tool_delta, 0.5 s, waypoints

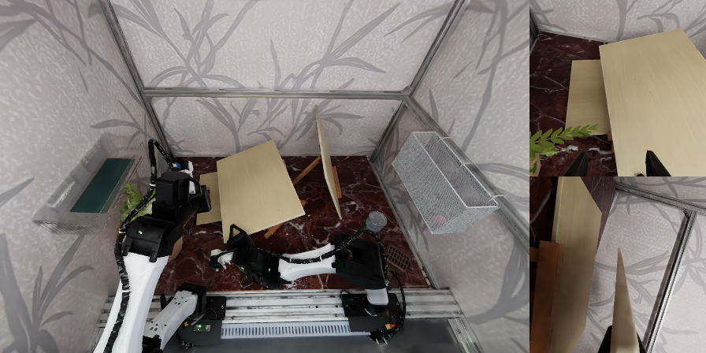R -94 717 364, -44 17 88, -31 -95 3, 8. L -180 525 385, 6 56 83, 98 -20 6, 40. Camera 876, 2 76 65, 100 -2 0

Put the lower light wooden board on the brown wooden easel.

R465597472481509496492 L500500500500500500501
